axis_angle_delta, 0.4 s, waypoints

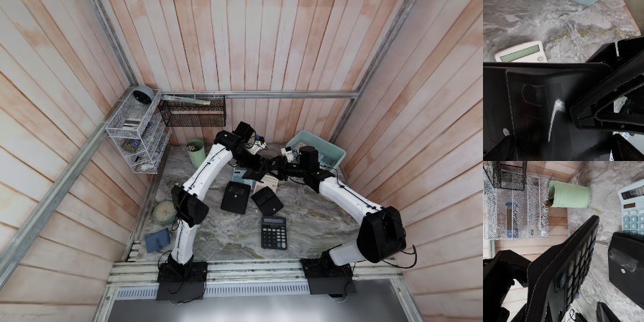R 364 -66 253, 40 85 -33, -3 -35 -94, 50. L 349 -22 264, 6 -59 -81, -63 -65 43, 79. Camera -120 66 893, 63 -2 -78, -3 -100 0

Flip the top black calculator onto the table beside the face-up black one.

right position: 0.6 0.3 1.5; rotation: 0.38 -0.89 -0.26 2.4
left gripper: 5.5
